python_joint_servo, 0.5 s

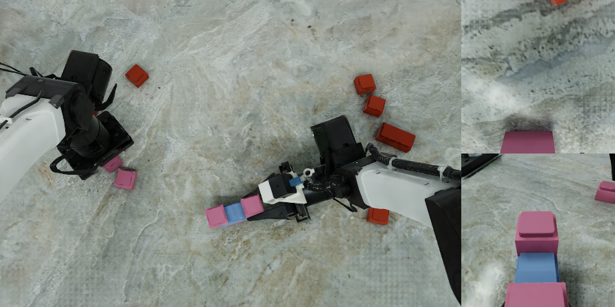R joints 20 119 54 -7 -72 -72, 269 -40 36, -23 93 -30, 97 24 0, 31. L joints -12 119 85 -55 0 -51, 375 221 24, -1 0 -100, 62 -79 0, 60. Camera 152 2 742, 29 -1 -96, -4 -100 0
right.servo_j([0.346, 2.078, 0.935, -0.116, -1.248, -1.249])
right.gripper.move(0.031)
left.servo_j([-0.212, 2.075, 1.480, -0.965, -0.003, -0.890])
left.gripper.move(0.060)

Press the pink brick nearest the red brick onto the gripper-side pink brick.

right.gripper.move(0.000)
left.servo_j([-0.213, 2.073, 1.472, -0.964, -0.003, -0.890])
